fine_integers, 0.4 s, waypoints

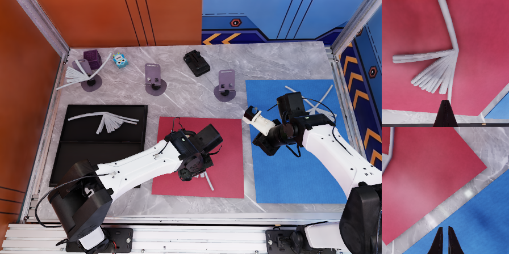R 302 -191 83, 16 39 -91, 75 -64 -14, 7. L 219 0 60, 5 -18 -98, 39 -90 19, 0. Camera 18 4 863, 40 3 -92, 1 -100 -2
30229,-19096,8344,-25684,-11411,-4472,694,21934,-7,5953,28925,5931,245,0

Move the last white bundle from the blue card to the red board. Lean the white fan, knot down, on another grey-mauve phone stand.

32168,-24111,8139,-25801,-12089,-3493,1172,19996,-3218,7130,30373,7112,-43,1500
